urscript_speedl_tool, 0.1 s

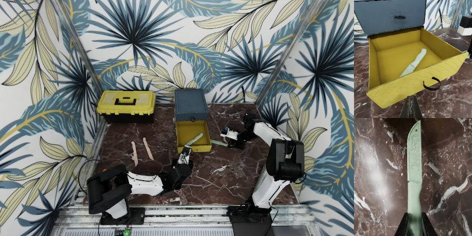R 324 834 458, -40 91 8, 36 7 93, 17. L 61 765 365, 33 30 89, 93 2 -35, 3. Camera 902, 1 78 62, 100 -1 0

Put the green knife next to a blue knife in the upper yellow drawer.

speedl(in_tool([0.015, -0.043, -0.171, -0.16, 0.26, 0.63]), a=5) # right
rq_move(255) # right
speedl(in_tool([0.000, 0.000, 0.000, 0.00, 0.00, 0.00]), a=5) # left
rq_move(249) # left
